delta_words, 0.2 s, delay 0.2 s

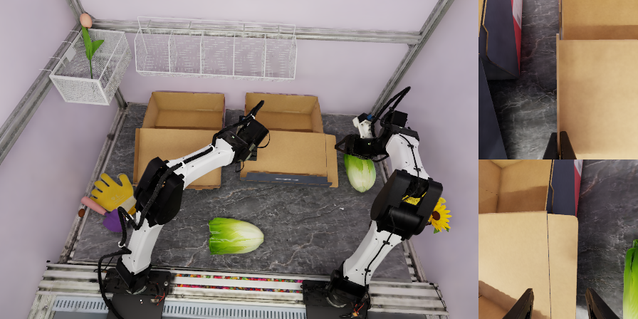R 389 764 557, -45 76 47, 88 48 8, 50. L 28 790 565, 3 79 61, 100 0 -5, 2. Camera 908, 2 83 55, 100 -2 0

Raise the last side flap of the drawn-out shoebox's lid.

R left 2 down 10 away 2 tipaway 0 close 1 L left 2 down 2 near 3 ccw 1 tipleft 2 close 2
